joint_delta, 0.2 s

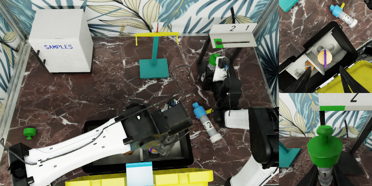R joints 0 106 38 57 -3 0, 479 -298 109, 98 5 -21, 5 -100 0, 32. L joints -68 105 105 -73 -8 -33, 176 -60 196, 22 -21 -95, -58 -82 5, 69. Camera -3 -2 843, 45 0 -89, -1 -100 0

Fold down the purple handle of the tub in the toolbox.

R500500500500500500484 L500500500500500500498
